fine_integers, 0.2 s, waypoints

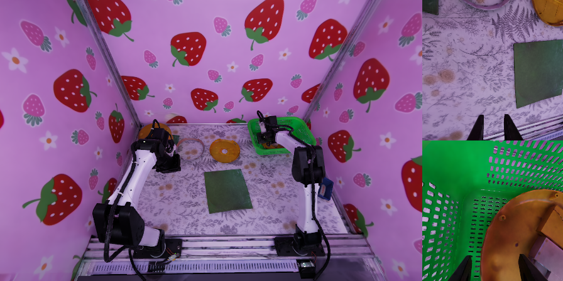R 579 -252 62, 60 -1 -80, 16 -98 13, 49. L 286 231 186, 19 -28 -94, 0 -96 29, 21. Camera -118 77 874, 64 -1 -77, -1 -100 0
57932,-25204,6245,29002,2908,9591,4908,28639,23118,18614,28358,410,2714,2080

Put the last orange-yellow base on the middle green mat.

58141,-25254,5334,29311,2611,9595,4974,28615,23123,18621,28348,394,2720,2044
